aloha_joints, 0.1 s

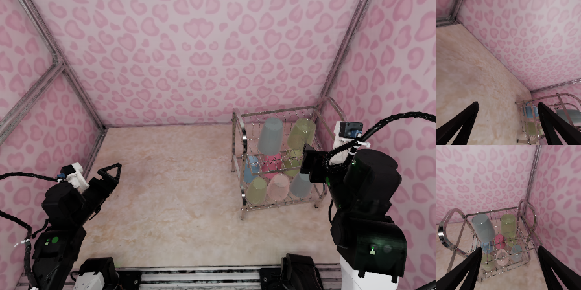R joints -9 45 88 -59 -2 -2, 206 -335 448, 95 -12 -28, -12 -99 1, 87. L joints 3 30 35 -20 14 -50, 264 273 268, 94 -20 -26, 9 -61 78, 93. Camera -132 -77 875, 64 1 -76, -1 -100 -2
[0.053, 0.527, 0.613, -0.344, 0.251, -0.877, 0.99, -0.155, 0.786, 1.540, -1.029, -0.036, -0.027, 0.93]

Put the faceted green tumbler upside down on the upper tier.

[0.053, 0.527, 0.613, -0.344, 0.251, -0.877, 1.00, -0.156, 0.797, 1.533, -1.063, -0.035, -0.025, 0.93]
